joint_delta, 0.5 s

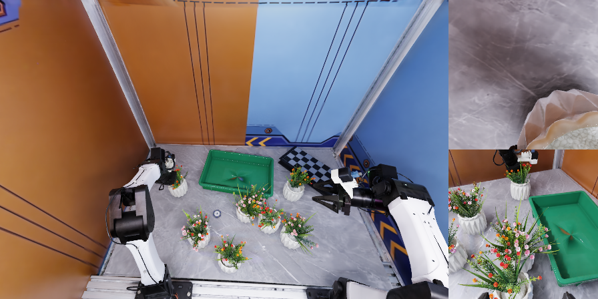R joints -15 76 74 -76 -69 -77, 262 -214 304, 32 88 -35, 94 -34 -1, 50. L joints 10 112 82 -38 2 18, 441 383 74, 36 3 -93, -11 -99 -7, 11. Camera -65 74 852, 68 4 -73, 4 -100 -1

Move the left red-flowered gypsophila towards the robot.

R500500500500500500499 L510294337492506507489
